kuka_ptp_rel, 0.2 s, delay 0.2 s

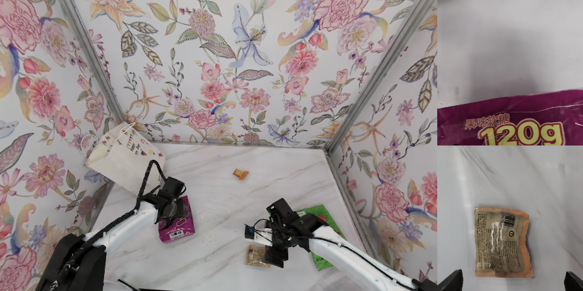R joints 32 75 48 -51 -14 -48, 186 -136 77, 3 32 -95, 99 -14 -1, 88. L joints -20 86 51 -34 -10 -28, 313 221 66, 40 4 -92, 17 -98 3, 57. Camera -44 23 834, 69 3 -72, 5 -100 0

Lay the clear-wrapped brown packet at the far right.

R: PTP_REL {A1 0.24, A2 -0.74, A3 -0.52, A4 -0.13, A5 0.05, A6 0.27}
R: GRIP(87.7)
L: PTP_REL {A1 0.15, A2 0.01, A3 -0.22, A4 0.21, A5 0.24, A6 0.44}
L: GRIP(54.4)
